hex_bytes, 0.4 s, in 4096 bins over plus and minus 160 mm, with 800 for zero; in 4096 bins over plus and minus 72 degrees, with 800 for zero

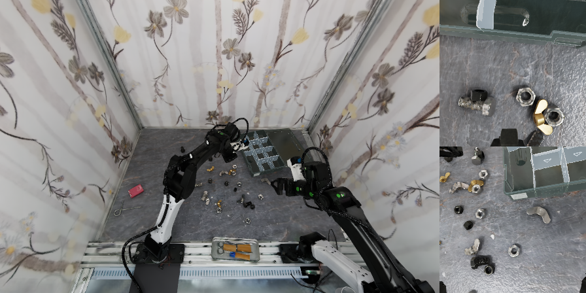R 281 680 361, -32 75 58, 95 25 20, 96. L 76 780 566, 31 92 24, 38 11 -92, 12. Camera 884, 1 77 63, 100 -2 0

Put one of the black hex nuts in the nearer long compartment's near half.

800800800800800800015B70B32980823883876FFF
